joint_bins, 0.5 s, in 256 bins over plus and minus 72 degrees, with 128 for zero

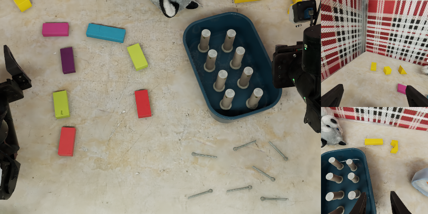R joints 13 75 46 -10 9 0, 382 -242 161, 78 2 -62, 9 -99 8, 34. L joints -4 92 11 80 -23 -5, 365 344 150, 94 33 -2, 33 -94 8, 90. Camera -2 0 853, 36 0 -93, 0 -100 0

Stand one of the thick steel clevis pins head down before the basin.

135 154 161 100 120 129 93 128 128 128 128 128 128 255
